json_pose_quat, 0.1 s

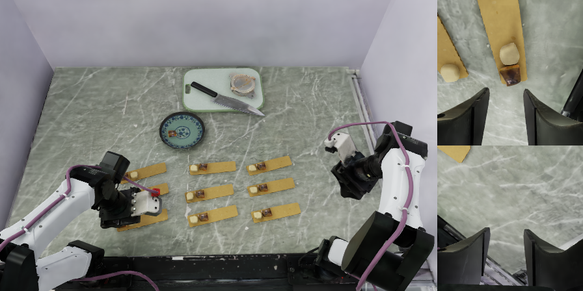R 190 -368 129, 25 29 -92, 74 -67 -1, 40. L 143 250 43, 2 -21 -98, -100 -7 -1, 41. Camera -179 6 955, 52 -3 -85, -2 -100 3
{"right": {"position": [0.190, -0.368, 0.129], "rotation": [0.084, -0.896, -0.398, -0.176], "gripper": 0.040}, "left": {"position": [0.143, 0.250, 0.043], "rotation": [0.070, 0.729, -0.676, 0.080], "gripper": 0.041}}

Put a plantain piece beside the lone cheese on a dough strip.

{"right": {"position": [0.190, -0.369, 0.129]}, "left": {"position": [0.141, 0.248, 0.040], "rotation": [0.083, 0.731, -0.672, 0.085], "gripper": 0.040}}
